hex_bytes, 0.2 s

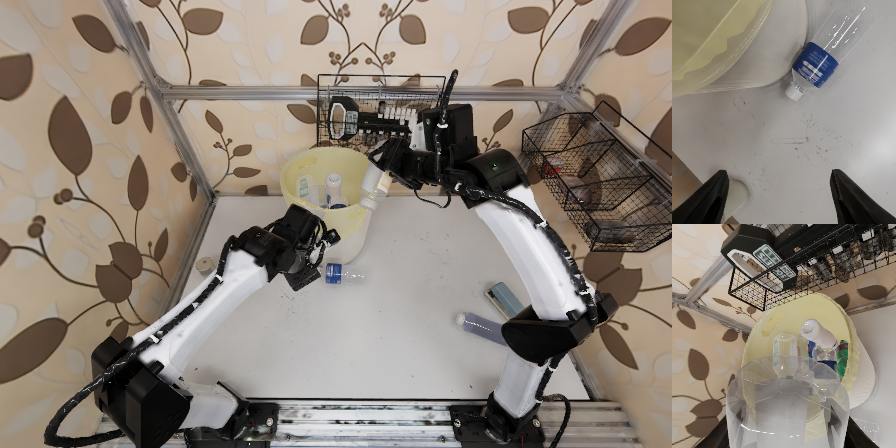R 100 392 494, -50 48 72, 75 65 9, 54. L -93 603 368, 5 89 46, 52 37 -77, 74. Camera 802, 0 77 63, 100 0 0

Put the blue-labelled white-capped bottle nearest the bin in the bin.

86473E8D58C68707E7ACD8DC94C9FB6A86DAA4028F
